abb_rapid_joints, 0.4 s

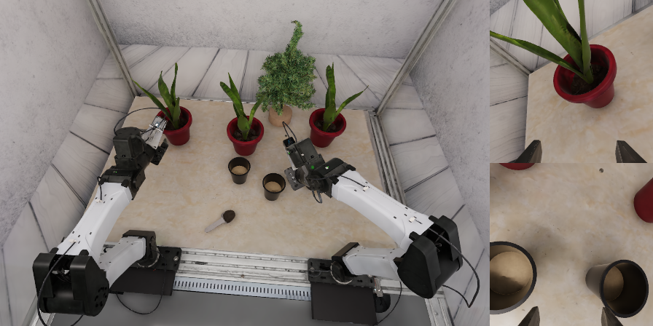R joints 39 71 54 -42 18 2, 271 -155 166, 57 5 -82, 43 -87 24, 47. L joints 1 53 36 -9 -2 30, 327 316 226, 90 4 -43, -18 -87 -46, 54. Camera -174 -5 881, 55 3 -84, 7 -100 1
T_ROB_R: MoveAbsJ [38.6,71.3,53.6,-41.8,18.3,2.3], vmax, fine, tool0;
T_ROB_R: g_MoveTo 47.1;
T_ROB_L: MoveAbsJ [0.6,53.0,35.6,-8.6,-1.7,29.8], vmax, fine, tool0;
T_ROB_L: g_MoveTo 54.4;

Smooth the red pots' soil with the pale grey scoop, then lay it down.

T_ROB_R: MoveAbsJ [62.1,101.3,77.5,-67.2,23.4,-21.4], vmax, fine, tool0;
T_ROB_R: g_MoveTo 45.9;
T_ROB_L: MoveAbsJ [0.7,52.8,35.6,-7.9,-1.3,29.7], vmax, fine, tool0;
